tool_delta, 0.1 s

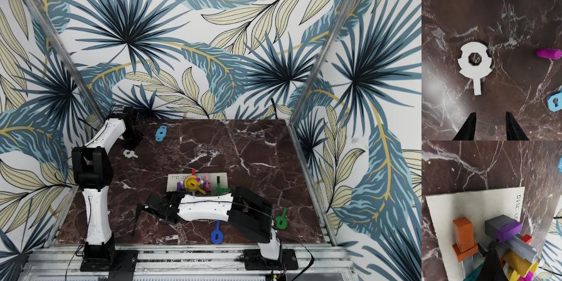R -132 815 329, -8 77 63, -6 -63 77, 0. L -371 818 599, -8 98 16, 43 -11 89, 33. Camera 890, 1 79 62, 100 -1 0

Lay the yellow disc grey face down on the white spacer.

R494496504499498498500 L507485499511503501501
